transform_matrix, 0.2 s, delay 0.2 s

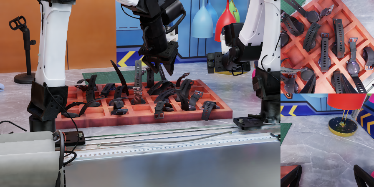R 374 -317 82, 91 -15 -40, -14 -99 4, 96. L 205 -55 123, 37 -31 -87, -66 -75 -1, 45. Camera -1071 299 471, 93 -21 -30, -22 -98 0
right matrix: 0.400 -0.143 0.905 0.374 -0.022 -0.989 -0.146 -0.317 0.916 0.038 -0.399 0.082; gripper: 0.096
left matrix: 0.658 -0.656 0.370 0.205 -0.576 -0.755 -0.314 -0.055 0.485 -0.007 -0.875 0.123; gripper: 0.045

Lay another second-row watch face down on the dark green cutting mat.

right matrix: 0.400 -0.144 0.905 0.374 -0.022 -0.989 -0.148 -0.318 0.916 0.039 -0.398 0.082
left matrix: 0.661 -0.667 0.344 0.207 -0.604 -0.745 -0.284 -0.047 0.446 -0.020 -0.895 0.108; gripper: 0.046
